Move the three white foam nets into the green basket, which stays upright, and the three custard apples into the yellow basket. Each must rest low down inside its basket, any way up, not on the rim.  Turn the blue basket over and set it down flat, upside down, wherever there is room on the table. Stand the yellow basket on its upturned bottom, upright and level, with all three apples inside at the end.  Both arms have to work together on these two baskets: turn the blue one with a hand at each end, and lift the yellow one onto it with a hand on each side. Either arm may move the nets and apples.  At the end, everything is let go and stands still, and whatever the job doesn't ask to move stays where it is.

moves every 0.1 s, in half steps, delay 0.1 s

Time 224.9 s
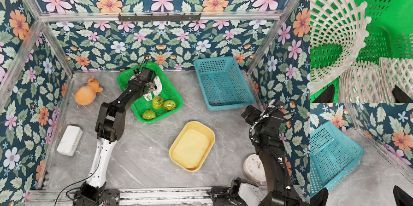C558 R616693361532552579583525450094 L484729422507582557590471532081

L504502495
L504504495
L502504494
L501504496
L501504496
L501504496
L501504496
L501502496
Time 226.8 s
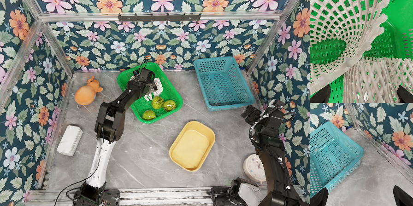C558 R616693361532552579583525450094 L484730420506583555590472532093

L498448496
L498464496
L498472496
L498472496
L500470500
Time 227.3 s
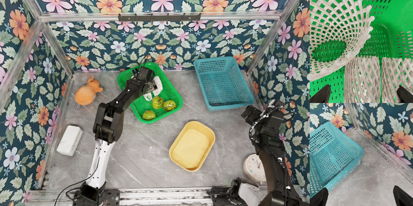C558 R616693361532552579583525450094 L483726419507583555590471532093

L500474503
L500484503
hold
L500504500
hold
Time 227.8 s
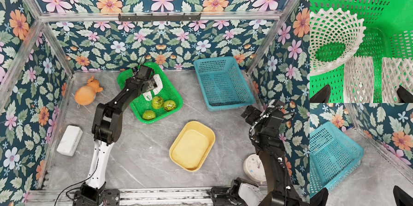C558 R616693361532552579583525450094 L483722419507582557590470531093

hold
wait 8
R455504523496486502460 L500508500492498497500
R410508545493472502460 L501512496488496493500
R368510568489458504460 L500518493480496490500
R359506576488456503460 L499538489474494488500
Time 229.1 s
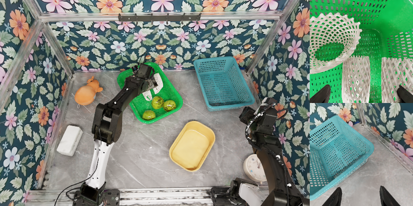C558 R610694364526553580586524456054 L484720420508582557590469532093

R359504576488458503461 L495558481466492489500
R359504576488458503481 L491568476461492488500
R357508575488458503500 L492566474463492489500
R354510575488456503500 L493560472466492489500
R350512574486452505500 L494550475472494494500
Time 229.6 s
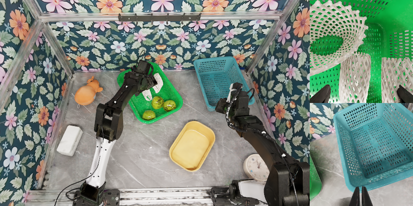C558 R576696382496561579596523486004 L485722419514587547585465539093

R347512572486450505500 L495544481478496496500
R345512570486448502500 L494540485484498498500
R343516566486446502500 L491538488487498500500
R342520565484446501500 L492538491489498501500
R343524561483444499500 L490538493489498501500
